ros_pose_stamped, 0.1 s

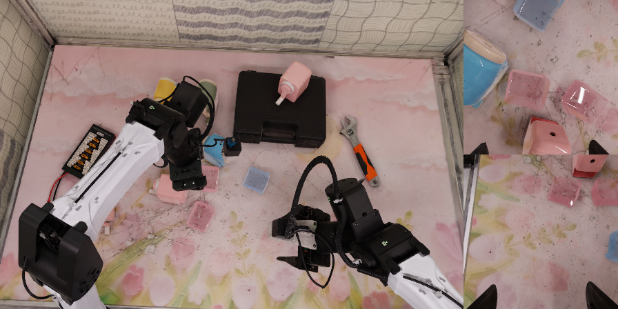R 187 -82 138, 3 69 -72, 100 -4 0, 75. L 332 109 131, -3 -22 -98, -98 -17 7, 80. Camera 77 22 911, 35 1 -94, 5 -100 0
right_pose: {position: {x: 0.1873, y: -0.0825, z: 0.1382}, orientation: {x: -0.671, y: -0.641, z: -0.269, w: 0.259}}
right_gripper: {position: 0.0752}
left_pose: {position: {x: 0.3320, y: 0.1094, z: 0.1306}, orientation: {x: 0.764, y: -0.636, z: 0.060, w: 0.093}}
left_gripper: {position: 0.0799}

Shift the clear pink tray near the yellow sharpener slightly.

right_pose: {position: {x: 0.1871, y: -0.0822, z: 0.1384}, orientation: {x: -0.671, y: -0.641, z: -0.269, w: 0.259}}
right_gripper: {position: 0.0757}
left_pose: {position: {x: 0.3046, y: 0.1067, z: 0.1282}, orientation: {x: 0.683, y: -0.725, z: 0.061, w: 0.061}}
left_gripper: {position: 0.0802}
